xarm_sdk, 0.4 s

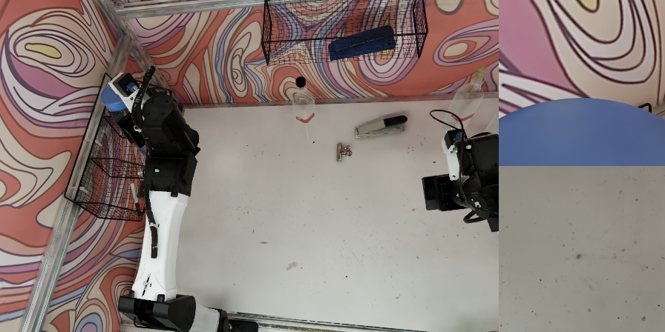R 318 -228 292, 46 7 -88, 16 -99 0, 85. L 409 433 503, 52 86 -3, 85 -52 -11, 60. Camera -7 2 1064, 43 23 -88, 10 -97 -21
right.set_servo_cartesian([318.4, -227.7, 292.5, 179.9, -27.9, 9.2])
right.set_gripper_position(777)
left.set_servo_cartesian([409.5, 432.5, 503.2, -103.7, -83.5, -17.6])
left.set_gripper_position(549)

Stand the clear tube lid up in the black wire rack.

right.set_gripper_position(785)
left.set_servo_cartesian([413.5, 493.9, 518.6, -39.9, -85.6, -75.4])
left.set_gripper_position(409)
